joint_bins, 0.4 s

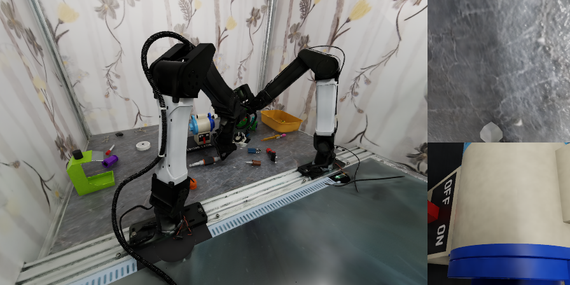R joints 29 103 54 16 -24 -69, 383 -14 103, 47 72 -51, 71 3 70, 66. L joints -57 102 63 -43 -11 35, 214 39 30, 25 0 -97, -97 4 -25, 29. Camera -328 326 430, 80 -37 -48, -42 -91 0

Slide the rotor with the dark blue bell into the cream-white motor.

130 134 132 129 130 129 177 128 132 126 134 128 128 76
